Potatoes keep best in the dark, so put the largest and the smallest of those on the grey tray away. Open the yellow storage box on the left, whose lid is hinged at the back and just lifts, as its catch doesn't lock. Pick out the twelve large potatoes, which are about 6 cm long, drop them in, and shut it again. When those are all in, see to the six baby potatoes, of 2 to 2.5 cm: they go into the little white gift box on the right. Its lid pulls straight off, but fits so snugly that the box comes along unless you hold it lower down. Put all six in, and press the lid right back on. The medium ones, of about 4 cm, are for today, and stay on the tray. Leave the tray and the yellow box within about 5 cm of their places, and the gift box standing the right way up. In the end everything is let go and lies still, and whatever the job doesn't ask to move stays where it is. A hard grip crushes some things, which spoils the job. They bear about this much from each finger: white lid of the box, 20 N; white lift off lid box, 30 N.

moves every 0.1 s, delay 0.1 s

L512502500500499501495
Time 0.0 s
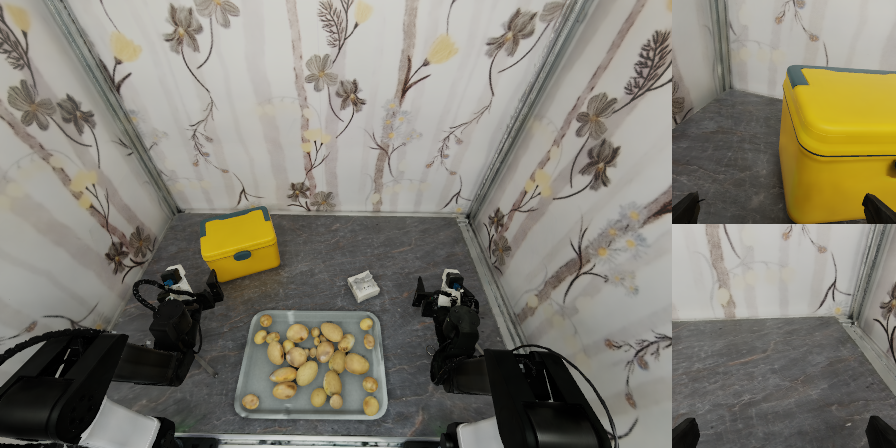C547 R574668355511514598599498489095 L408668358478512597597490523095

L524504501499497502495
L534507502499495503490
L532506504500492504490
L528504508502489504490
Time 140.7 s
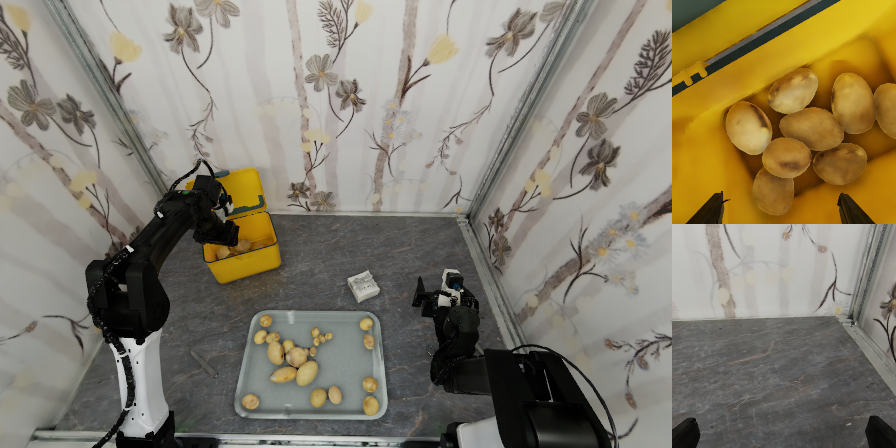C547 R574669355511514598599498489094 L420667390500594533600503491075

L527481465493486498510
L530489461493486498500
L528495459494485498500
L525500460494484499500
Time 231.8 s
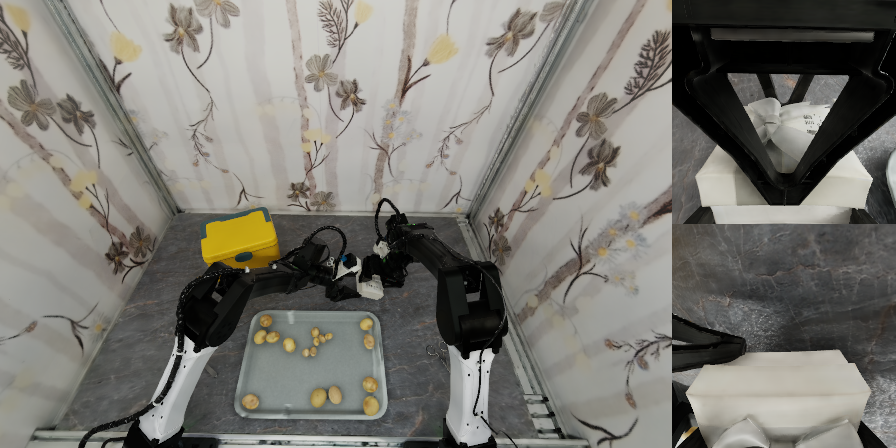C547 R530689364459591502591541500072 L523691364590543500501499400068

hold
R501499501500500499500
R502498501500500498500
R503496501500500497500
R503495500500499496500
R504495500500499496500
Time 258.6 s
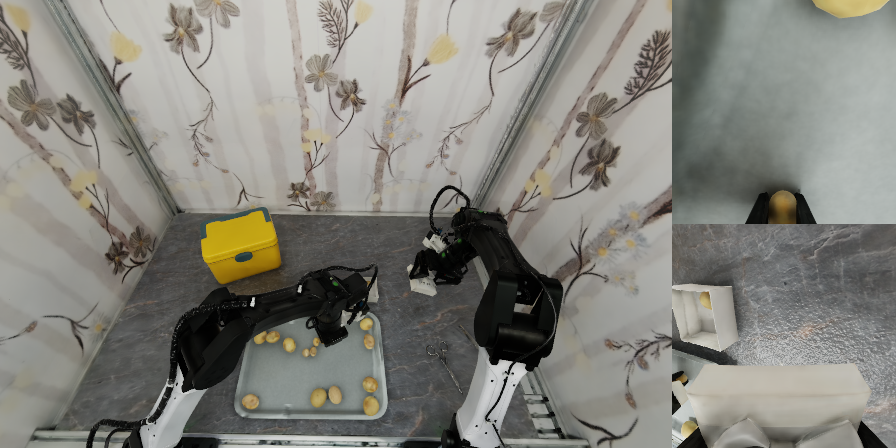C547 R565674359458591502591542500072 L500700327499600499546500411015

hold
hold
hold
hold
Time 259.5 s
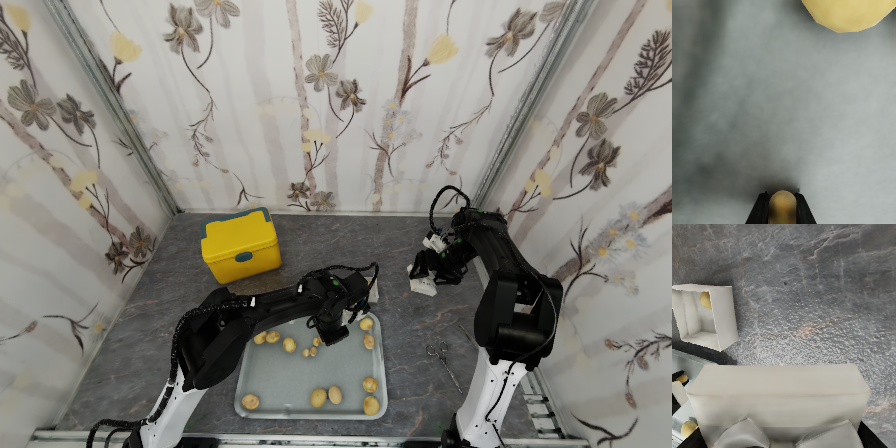C547 R565674359458591502591542500072 L501699328499600500546500411015

L503459505504496494500
L508445512508494489500
L515447522510493486500
L520455531511493484500
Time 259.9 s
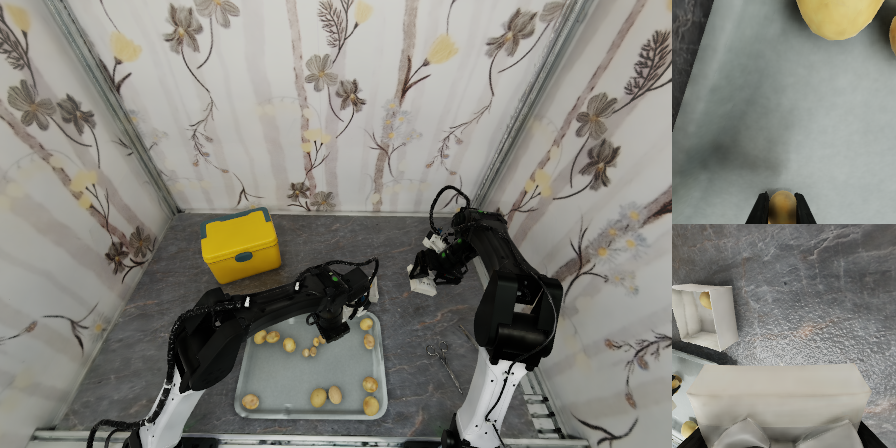C547 R565674359458591502591542500072 L502693329502600502548501412015

L522472536510492485500
L523484537509493486500
L527490537508493486500
L531496538508493486500
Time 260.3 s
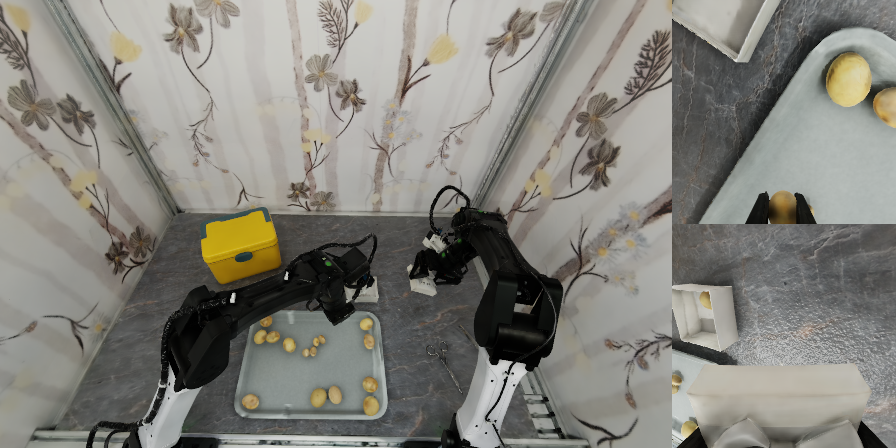C547 R565674359458591502591542500072 L508684339514598512554502416015

L532500536508493487500
L533499536508493486500
L536496536508494486500
L536493536509494485500
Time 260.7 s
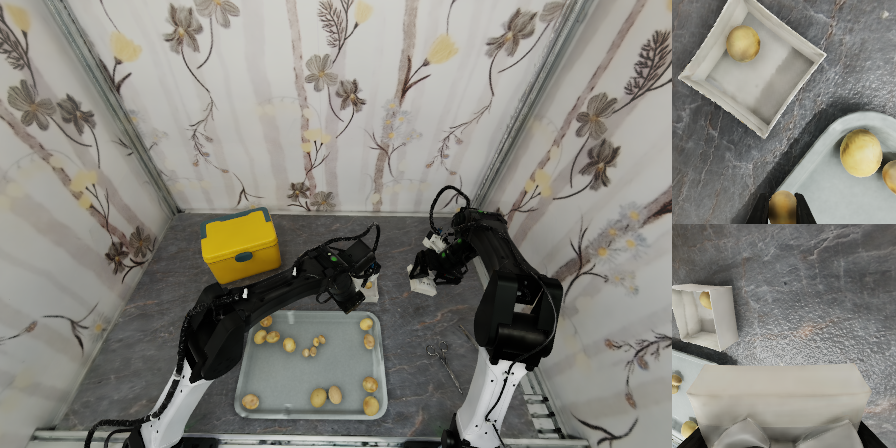C547 R565674359458591502591542500072 L518686350524595520560501420015

L527493527507495488500
L524496522506495489500
L524497520506495490500
L525497521506496490500
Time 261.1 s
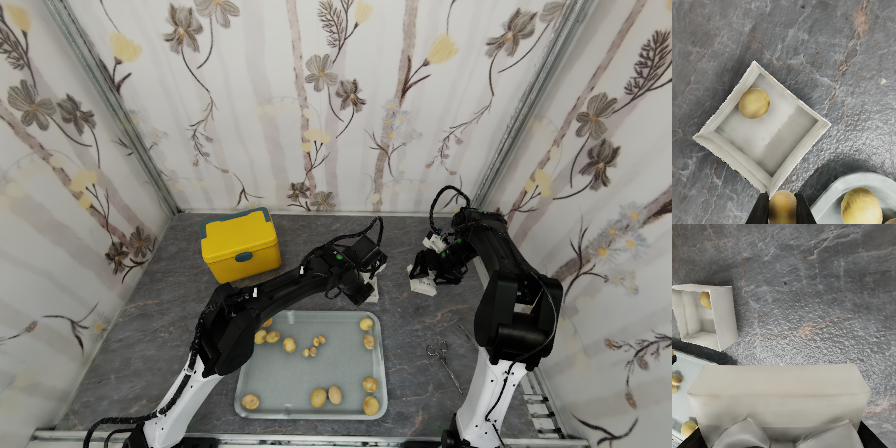C547 R565674359458591502591542500072 L524686355530592525564500423015

L521497518506497492500
L517499512505498493500
L515500508504499495500
L513502507504499496500
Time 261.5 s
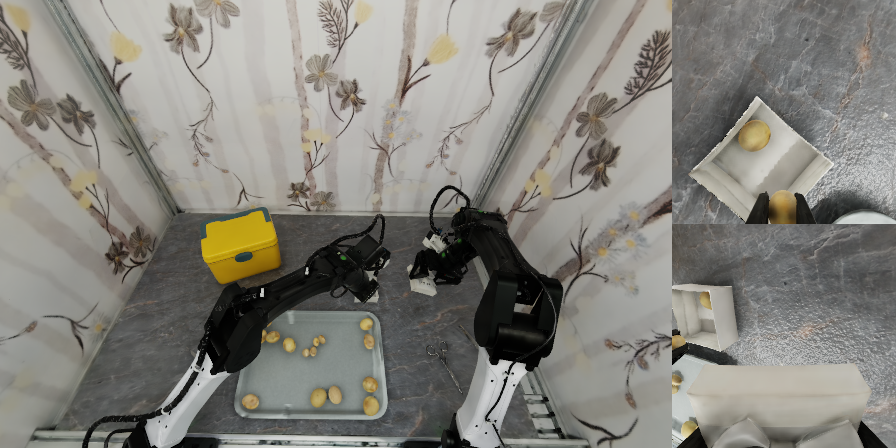C547 R565674359458591502591542500072 L528687359534590528566499425015

L512505505503499497500
L512505504503500497500
L513503504504500496500
L513501505504500496500
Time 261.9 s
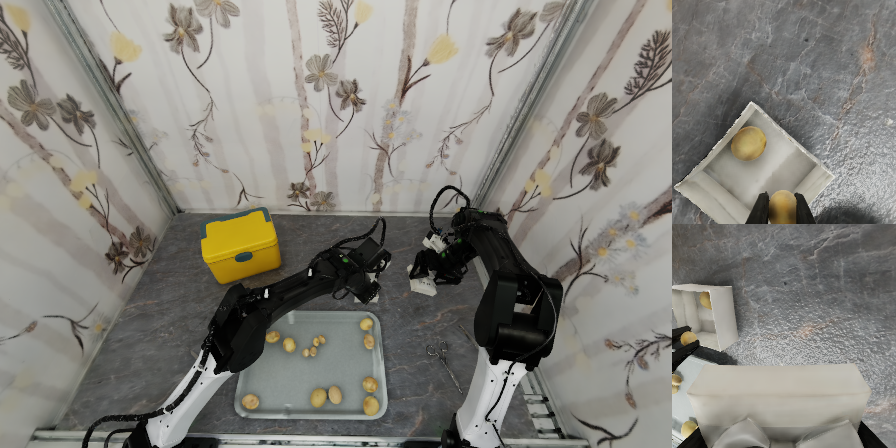C547 R565674359458591502591542500072 L529690359534590528566498425015

L511499505504500496500
L509500504503500497500
L507499504503500498500
L507499504503499498500
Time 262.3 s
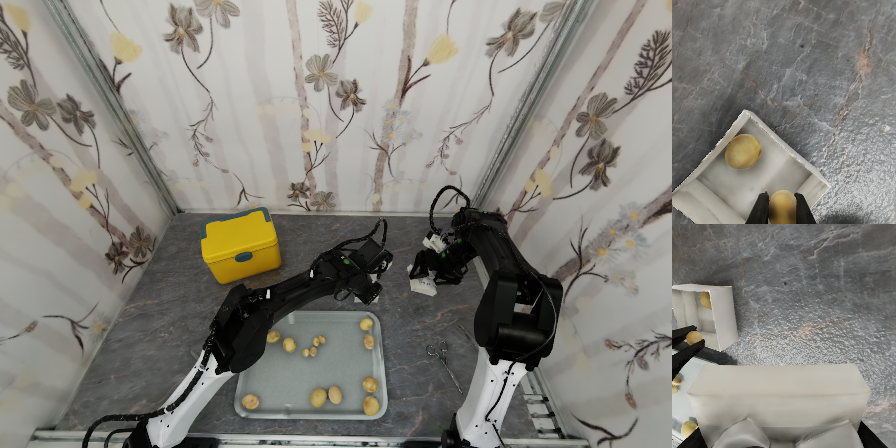C547 R565674359458591502591542500072 L530691359535589529566498425015

L507498504503499498500
L507496504503500497500
L506495504503500497500
L504496504503500498500
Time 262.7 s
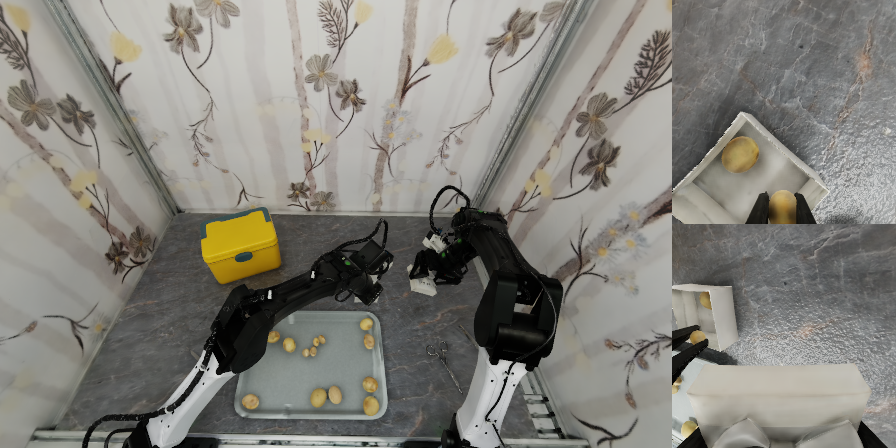C547 R565674359458591502591542500072 L531691359536589529566498425015

L502497502502500499514
L500499501501500500508
hold
hold
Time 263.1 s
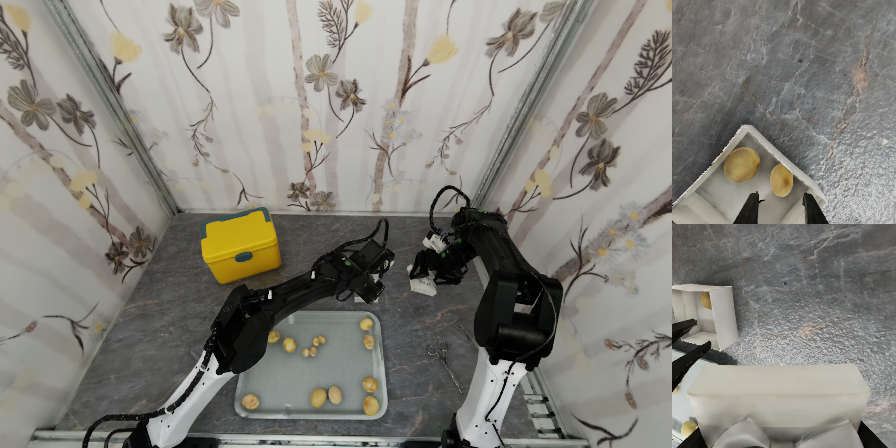C547 R565674359458591502591542500072 L533690360537587532566499425023

hold
hold
hold
hold
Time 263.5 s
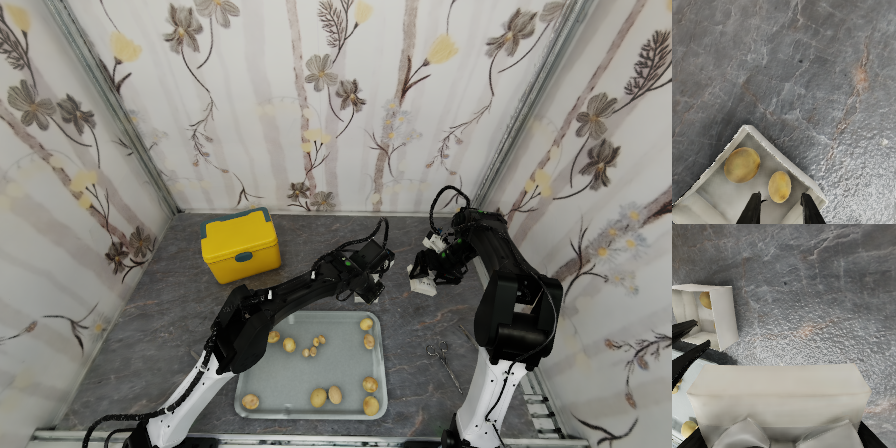C547 R565674359458591502591542500072 L532690360537587532567499425023

hold
hold
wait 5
L496488496498502502516
L493478493497504505516
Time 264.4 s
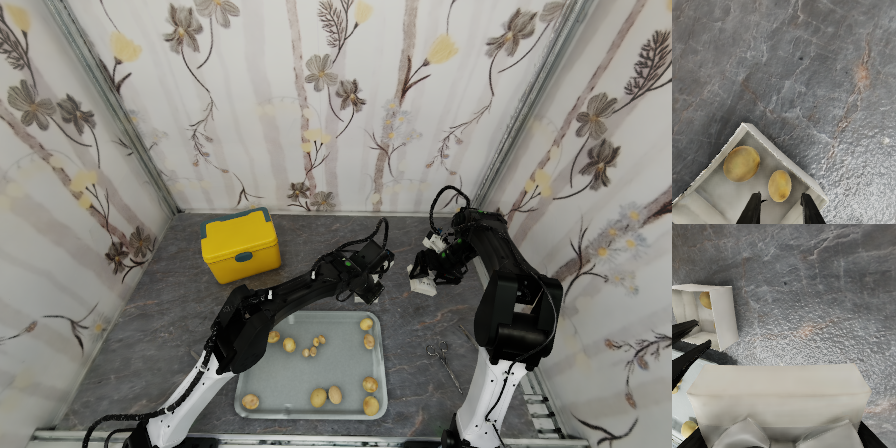C547 R565674359458591502591542500072 L532691360536588531567499425026

L484474485496507507509
L478476479496508507500
L468489470494509509500
L466487467494510509500
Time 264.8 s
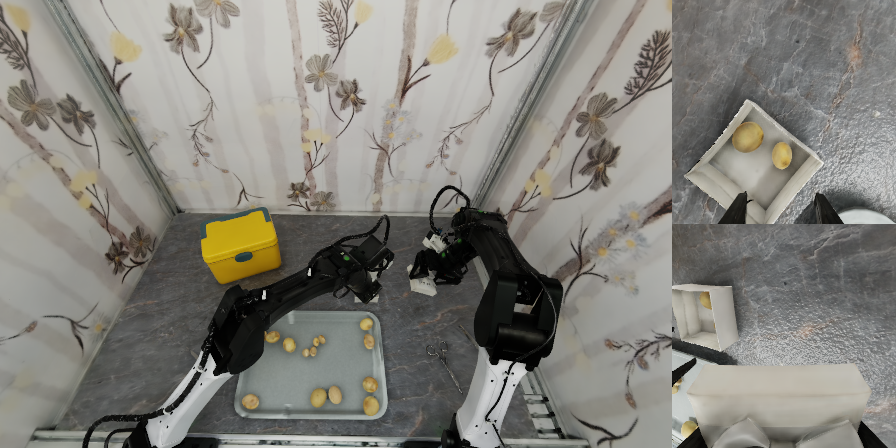C547 R565674359458591502591542500072 L526687355529592525562502422039

L469480469495510507500
L472478471496510506500
L471480470495510506500
L470483469495510507500
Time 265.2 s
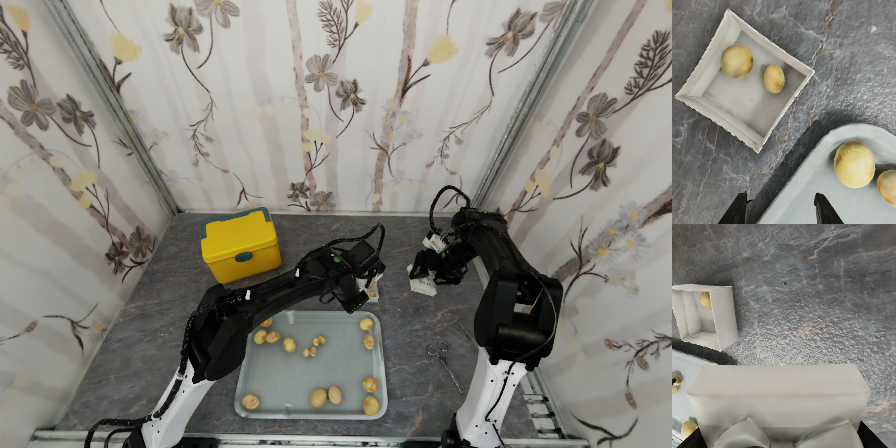C547 R565674359458591502591542500072 L517684347523595519556503417039

L469485468494510507500
L468485468494510507500
L468485468494510507500
L468485467494510507500
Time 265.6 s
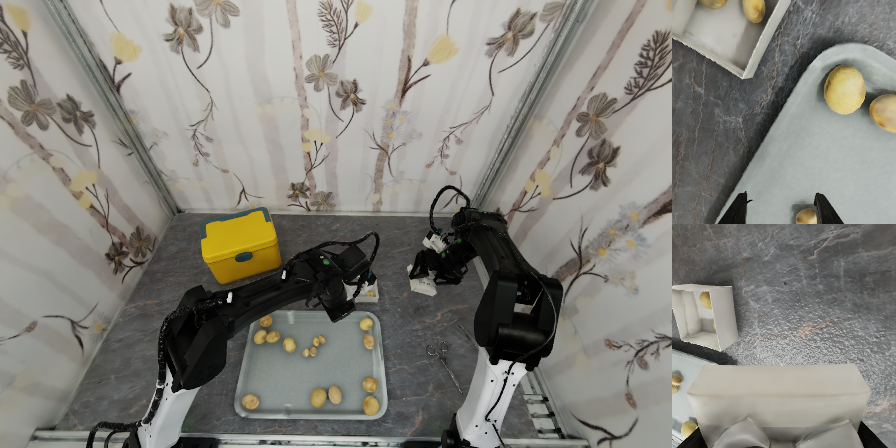C547 R565674359458591502591542500072 L507682338516598513549504413039

L468485467494510507500
L467486468494510507500
L477488476495508505500
L479489478496507505500
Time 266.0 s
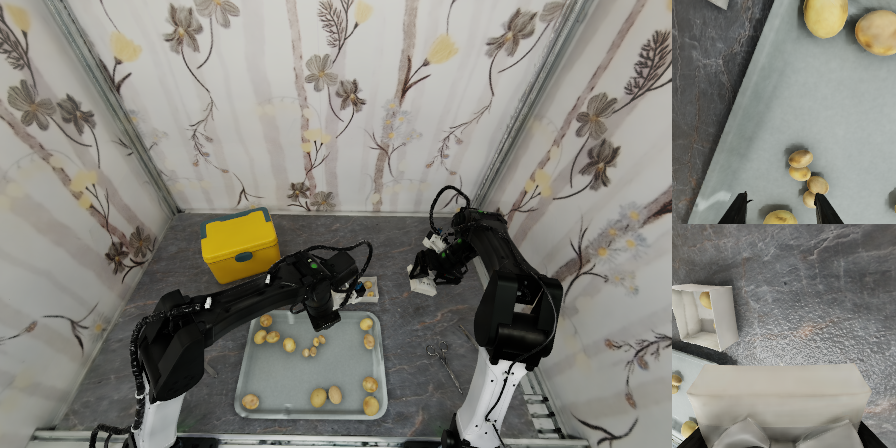C547 R565674359458591502591542500072 L497679330509599507541503409039

L481490479496506505500
L480491478496506505500
L484490481496505504500
L486490484497505503500
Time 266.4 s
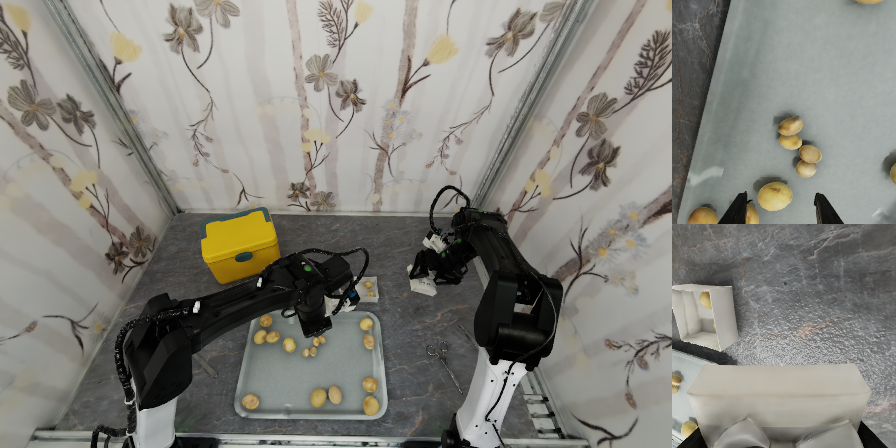C547 R565674359458591502591542500072 L491678325504600503536502407039

L487492486497504503500
L487492486497504503500
L488492487498503503500
L489492487498503502500
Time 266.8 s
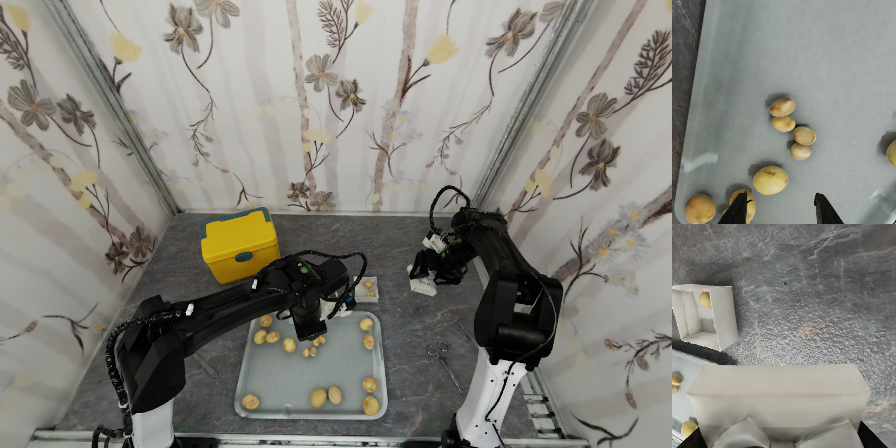C547 R565674359458591502591542500072 L489678322502600501533501406039

L489492487498503502500
L489492488498503502500
L492492491498503502500
L494493492498502502500
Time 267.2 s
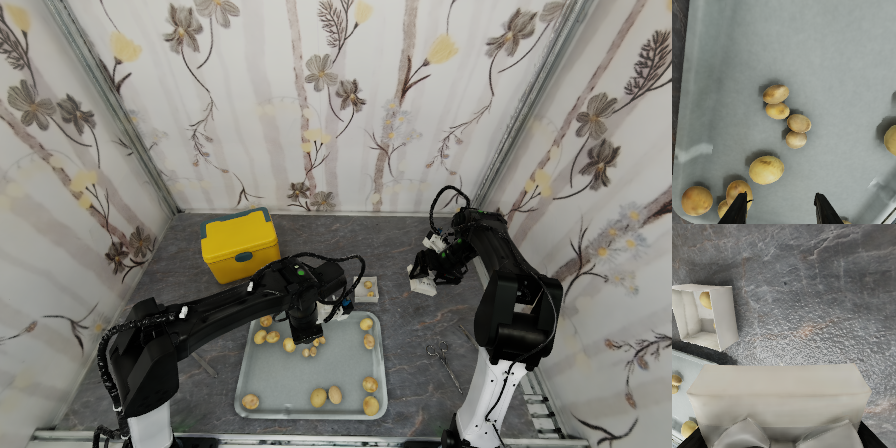C547 R565674359458591502591542500072 L487677321501600501532500405039

L495493494
L496493494
L497493495
L497493495
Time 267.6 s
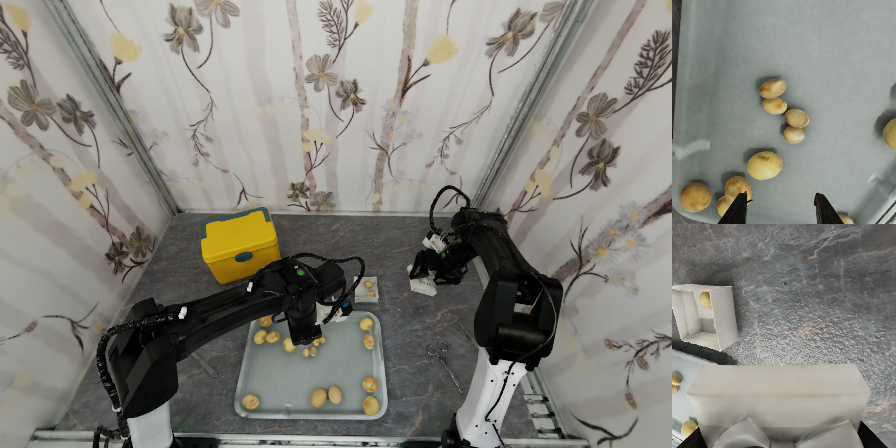C547 R565674359458591502591542500072 L486677320499600500531500405039

L498493496
L499494498
L501495500
L502497501
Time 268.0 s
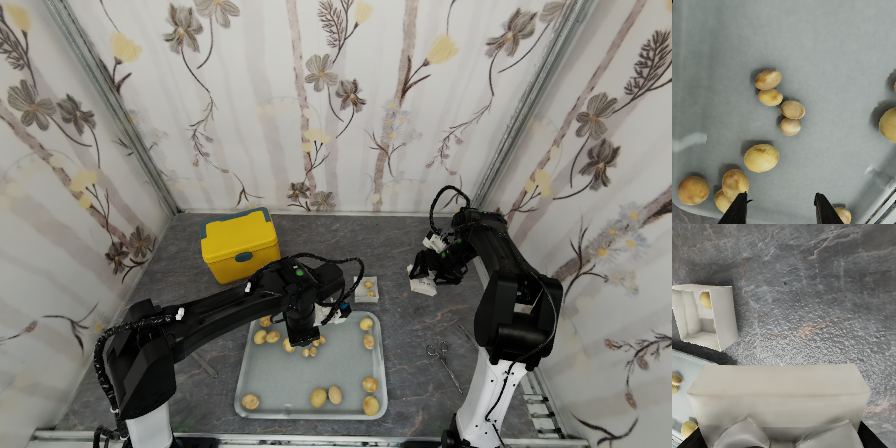C547 R565674359458591502591542500072 L485676319498600499530499405039

L502498501
L502499501
hold
hold
hold
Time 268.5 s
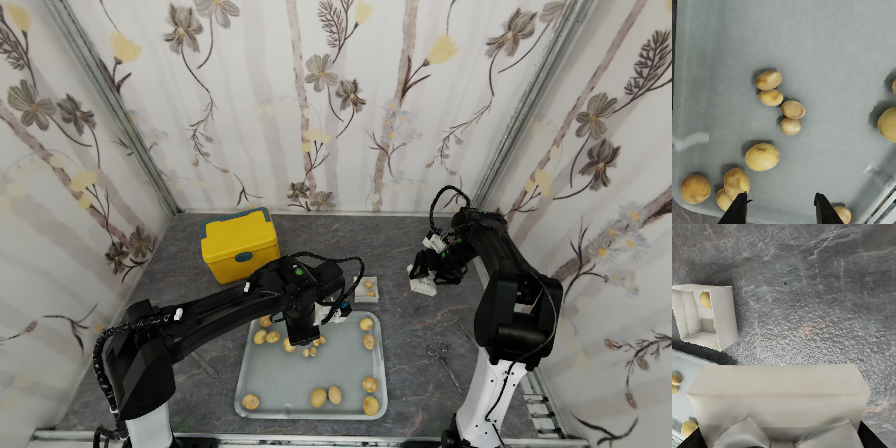C547 R565674359458591502591542500072 L485675319499600499530500405039

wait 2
L500511498
L501520496
L500533494
L500540494
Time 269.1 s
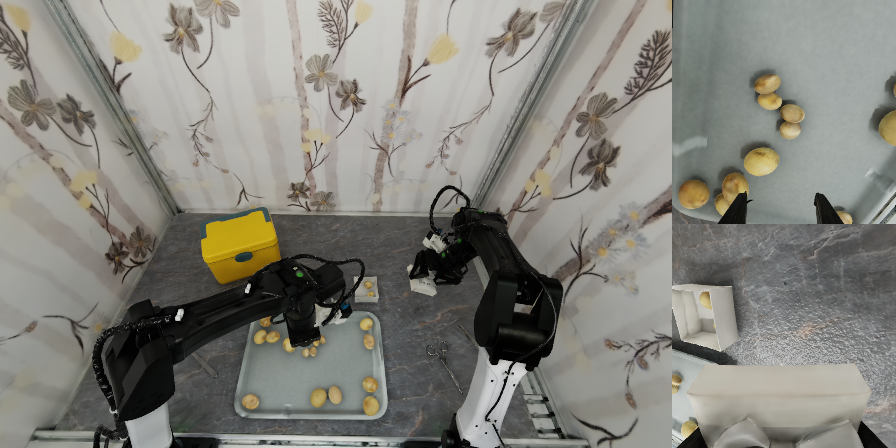C547 R565674359458591502591542500072 L485678318499600499529500404039

L501540498
L503537501
L503534502
L501528501
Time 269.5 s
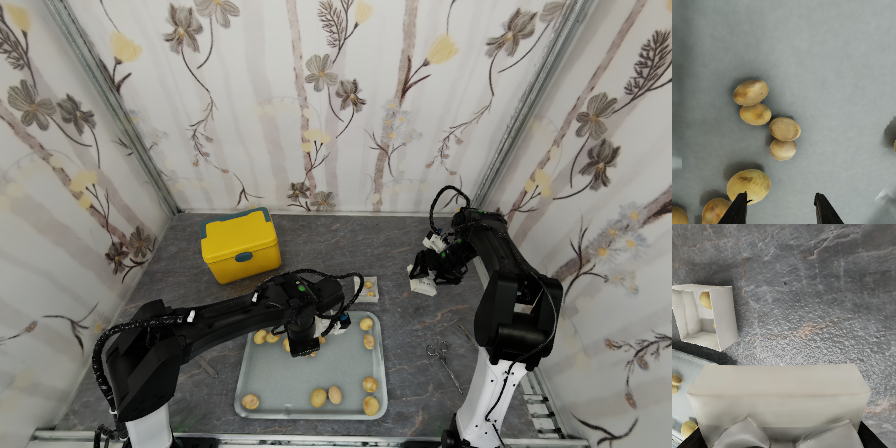C547 R565674359458591502591542500072 L485687317500600500529500404039

L500527500
L498528499
L497529498498498502500
L496529497498498503500
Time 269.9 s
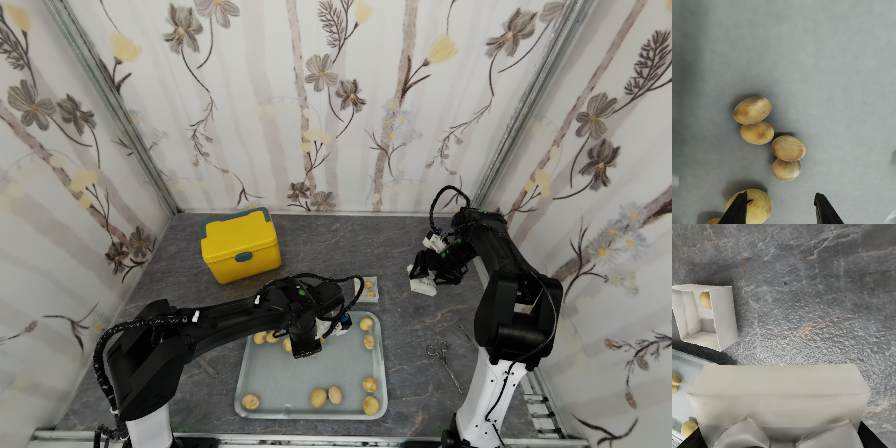C547 R565674359458591502591542500072 L486690318502600501529501404039

L496527497498498503500
L496526497498499503500
L495527497498499503500
L494525496498499504500
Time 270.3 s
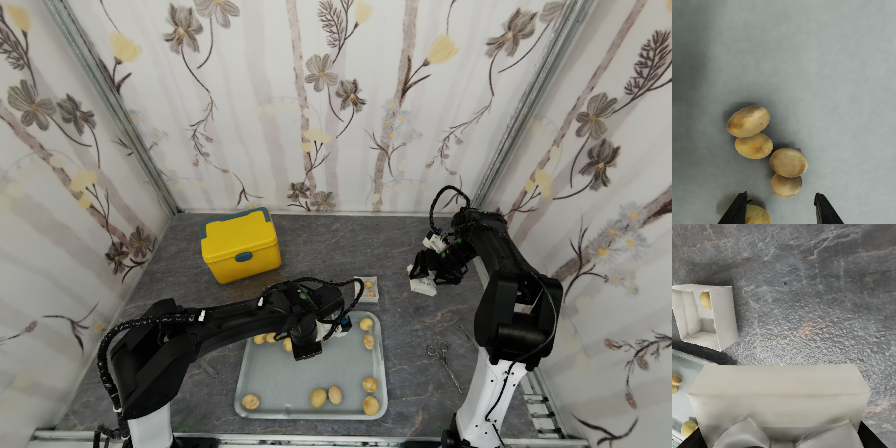C547 R565674359458591502591542500072 L487694318503600502529501404039

L494523496497499504500
L494520496497499504500
L493518496497498504495
L493517496497498504495
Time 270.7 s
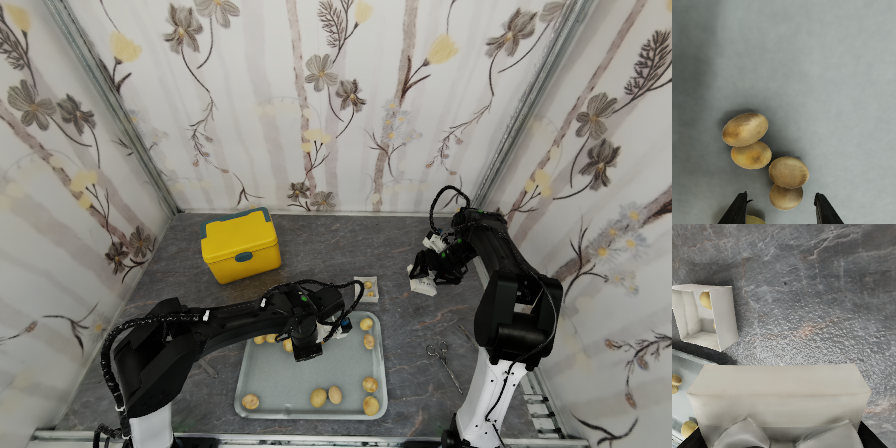C547 R565674359458591502591542500072 L487695318503600502529501404038

L493517496497498504493
L494515496498499503493
L496509498499499502493
L499503500500499500493
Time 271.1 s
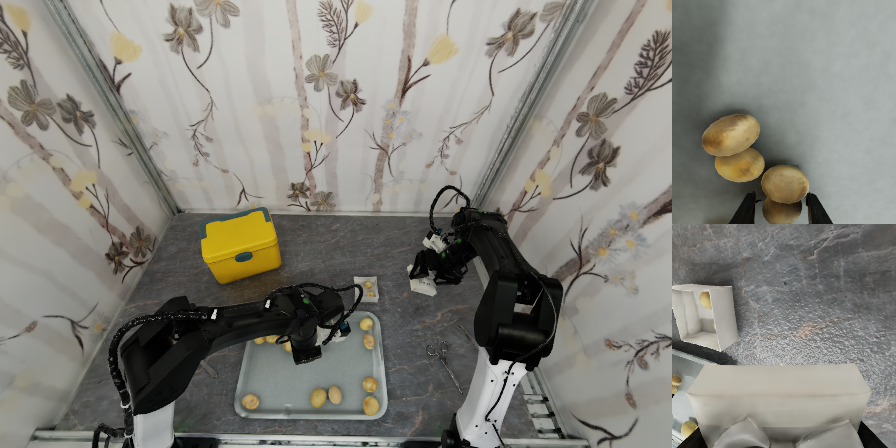C547 R565674359458591502591542500072 L485699316500600499529500404028

L500500502501500500493
L500500501500500500493
L499500500500500500493
L499500500500500500493
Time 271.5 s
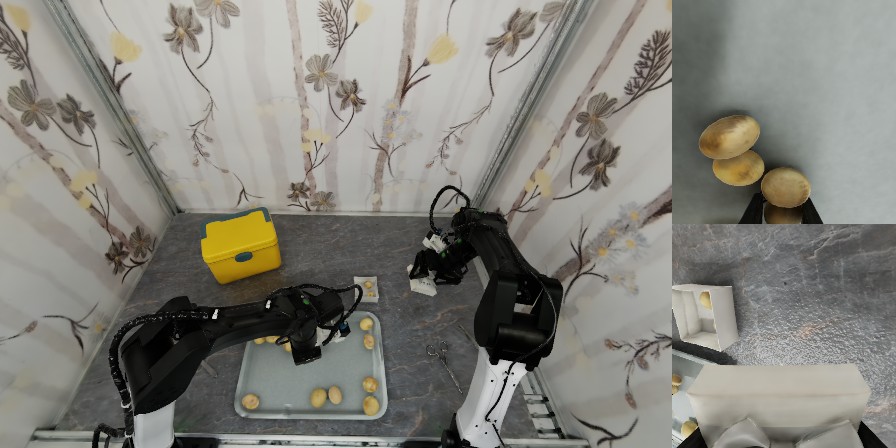C547 R565674359458591502591542500072 L485699317500600500530500405020

L499500500500500500495
L499500500500500500495
L500500500500500500506
hold
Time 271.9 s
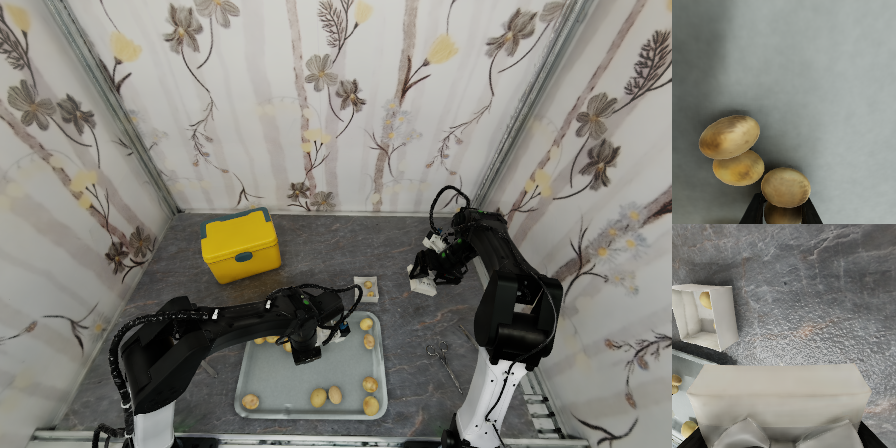C547 R565674359458591502591542500072 L485699317500600500530500405020

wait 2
L500487500
L500474500501499499500
L504458505502495496500
L511442513505492492500
L520445523507491489500
L524457529507490489500
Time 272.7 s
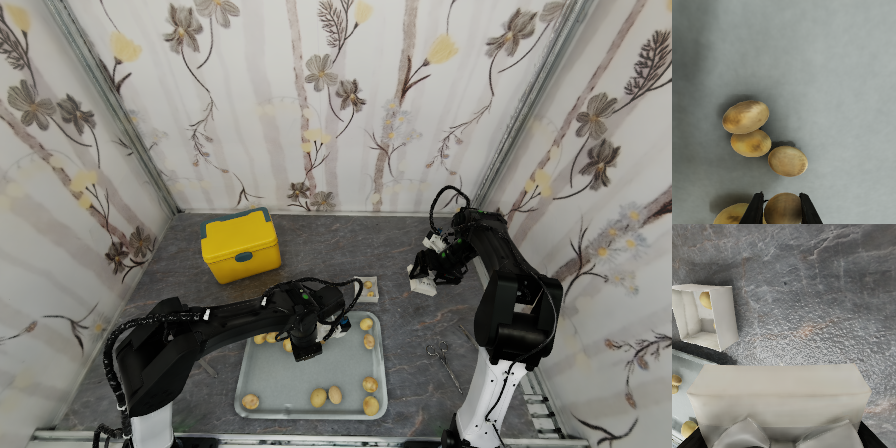C547 R565674359458591502591542500072 L488689319503600503534501406020

L523475532505490491500
L524487532503490492500
L526496533502491493500
L527498534503491492500
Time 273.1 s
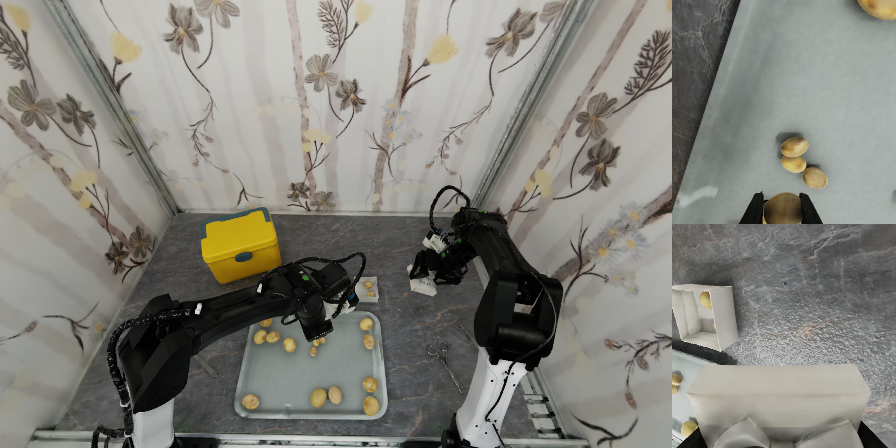C547 R565674359458591502591542500072 L494684328510599509542504409020

L529495535503491491500
L532492536504491490500
L534490537505491489500
L534492536505491489500
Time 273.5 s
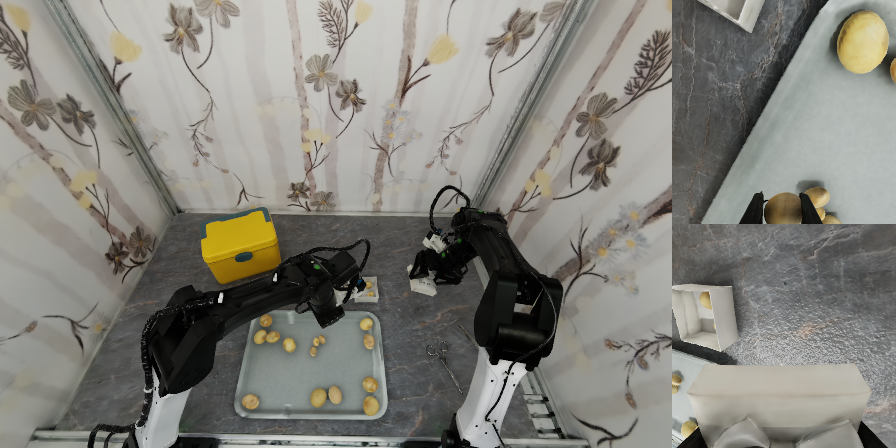C547 R565674359458591502591542500072 L503685339515598513551504414020

L534493535505491489500
L535493535505491489500
L535492535505491489500
L535492534505491490500
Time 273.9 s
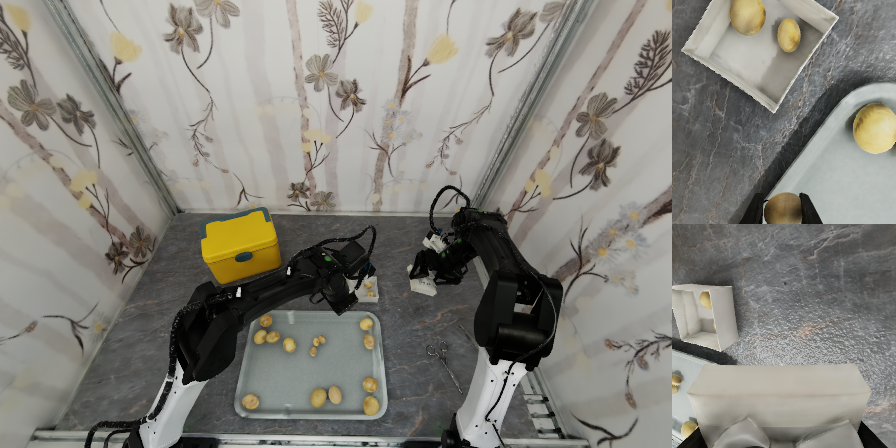C547 R565674359458591502591542500072 L511686348520596518557503418020

L525492525504493492500
L521494521503494493500
L518495518502495494500
L521495520503495493500
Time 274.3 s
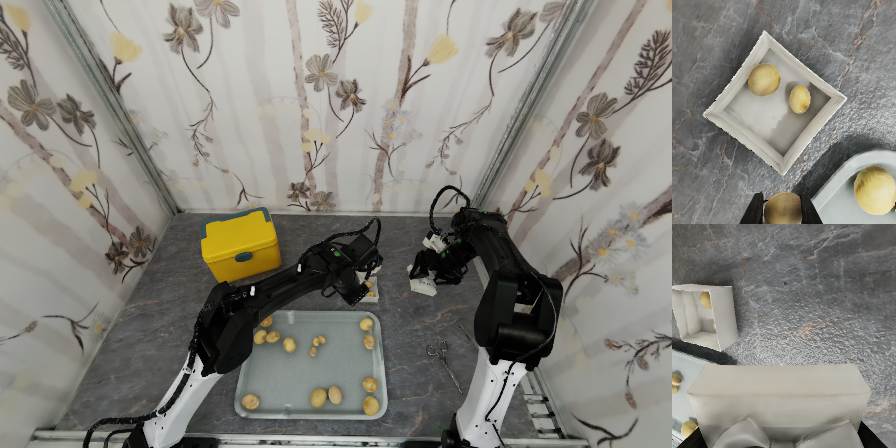C547 R565674359458591502591542500072 L519686355525594522563502422020

L517496516502496494500
L510500510501497496500
L507502506501498497500
L505503505501499497500
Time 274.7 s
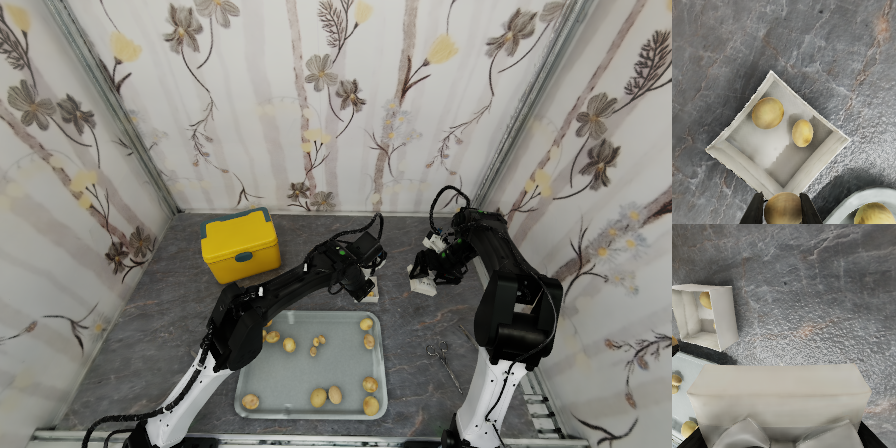C547 R565674359458591502591542500072 L523687358527593524565501424020

L505504505502499497500
L505507504501499497500
L504507504502499497500
L506503505502499497500
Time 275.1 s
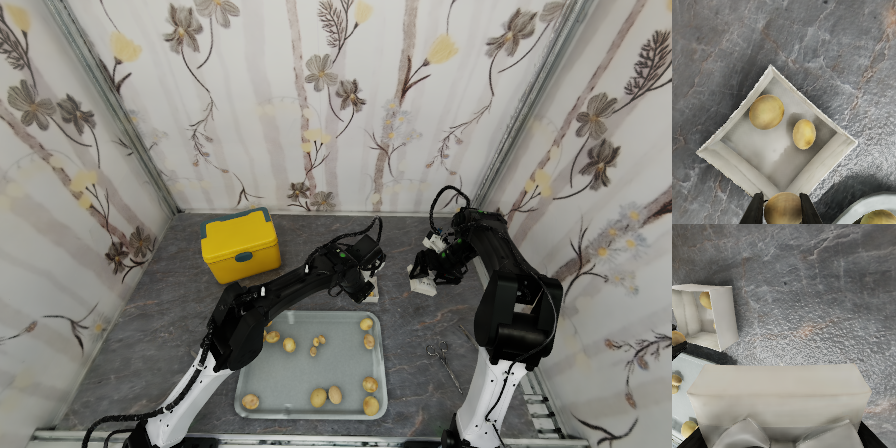C547 R565674359458591502591542500072 L523690358527593524566501425020

L506499505502500497500
L506496505503500497500
L506496505503500497500
L505496505502500497500
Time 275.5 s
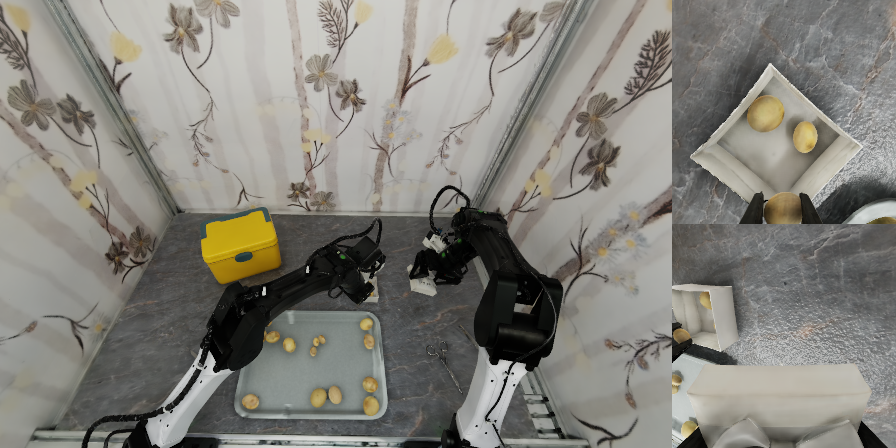C547 R565674359458591502591542500072 L523691358527593524566500425020

L504496504502500498500
L504496504
L504496503
L503496503
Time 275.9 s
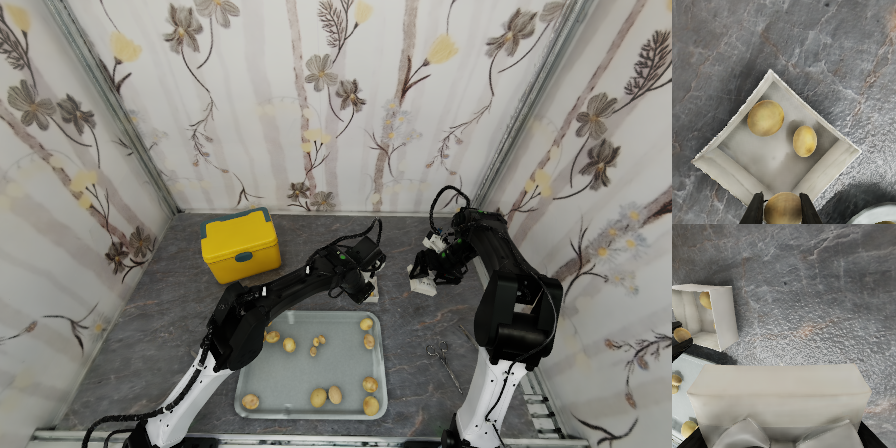C547 R565674359458591502591542500072 L524691359528593525566500425020

L502497502501500499514
L502497502501500499508
L501497501
L501498501
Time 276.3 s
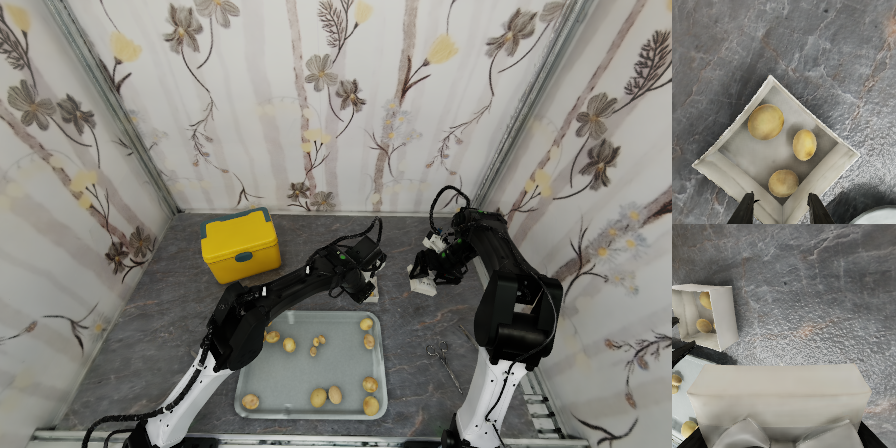C547 R565674359458591502591542500072 L524691359529592526566500425030

hold
hold
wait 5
L499489499498496501500
L498480497496492502500
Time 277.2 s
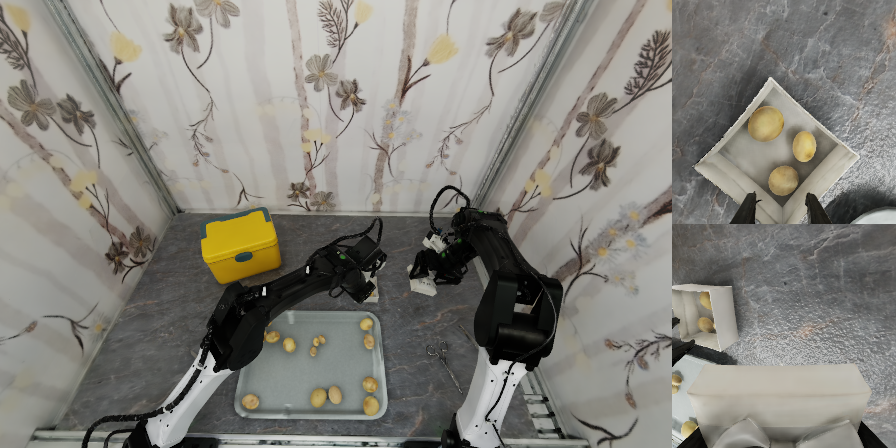C547 R565674359458591502591542500072 L524690359529592526567500425028

L490477487494488503508
L479485475490484505508
L469499462487483508500
L468493458488482507500
